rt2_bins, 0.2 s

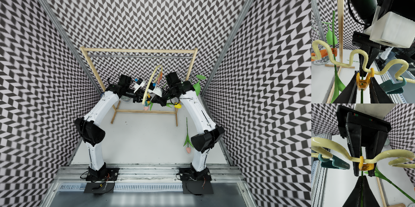R 367 -33 323, 15 76 -63, 98 -19 1, 4. L 376 -8 340, -20 -96 -18, -95 14 28, 26. Camera -40 -53 795, 63 1 -77, 0 -100 -1

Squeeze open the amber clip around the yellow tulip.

0 128 128 128 128 128 128 255 128 128 128 128 128 129 191
